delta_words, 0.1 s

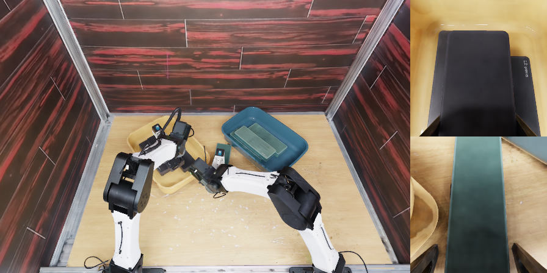R 48 865 494, 13 77 63, 98 1 -21, 84. L -172 828 594, -39 76 52, 79 -2 62, 68. Camera 896, 0 78 63, 100 0 0

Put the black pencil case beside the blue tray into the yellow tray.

R right 3 down 13 near 3 tipnear 1 close 1 L down 19 near 1 tipnear 1 close 13
